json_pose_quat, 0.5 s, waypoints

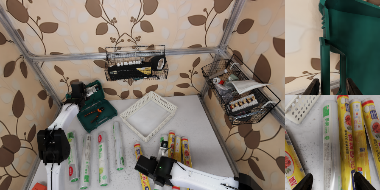R 200 -152 119, 54 -19 -82, -31 -95 1, 65. L 678 310 202, 88 20 -42, -37 -25 -89, 42. Camera -55 -57 869, 70 -3 -72, -7 -100 -2
{"right": {"position": [0.200, -0.152, 0.119], "rotation": [0.053, 0.943, -0.147, 0.295], "gripper": 0.065}, "left": {"position": [0.678, 0.310, 0.202], "rotation": [0.391, -0.700, 0.470, -0.369], "gripper": 0.042}}

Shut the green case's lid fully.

{"right": {"rotation": [0.054, 0.943, -0.147, 0.295], "gripper": 0.066}, "left": {"position": [0.653, 0.282, 0.184], "rotation": [0.364, -0.720, 0.470, -0.359], "gripper": 0.023}}
